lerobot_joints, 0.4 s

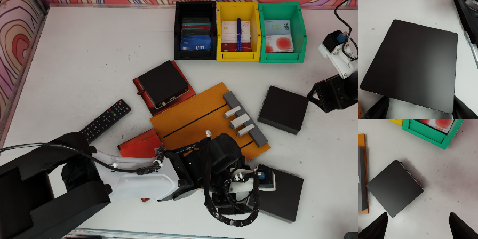R joints -6 89 63 -42 -15 -29, 359 -298 122, 43 22 -88, 44 -90 -1, 82. L joints -63 112 52 12 26 23, 144 -122 16, -9 -73 -68, -100 9 4, 79. Camera 18 3 696, 42 6 -91, 2 -100 -5
{"right_j1.pos": -6.0, "right_j2.pos": 88.8, "right_j3.pos": 63.4, "right_j4.pos": -41.9, "right_j5.pos": -14.8, "right_j6.pos": -29.4, "right_grip.pos": 90, "left_j1.pos": -62.8, "left_j2.pos": 112.4, "left_j3.pos": 52.0, "left_j4.pos": 12.0, "left_j5.pos": 25.5, "left_j6.pos": 22.8, "left_grip.pos": 87}

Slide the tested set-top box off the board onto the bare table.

{"right_j1.pos": -6.0, "right_j2.pos": 88.8, "right_j3.pos": 63.4, "right_j4.pos": -41.9, "right_j5.pos": -14.8, "right_j6.pos": -29.4, "right_grip.pos": 90, "left_j1.pos": -66.6, "left_j2.pos": 119.8, "left_j3.pos": 64.4, "left_j4.pos": 11.9, "left_j5.pos": 19.7, "left_j6.pos": 17.4, "left_grip.pos": 88}
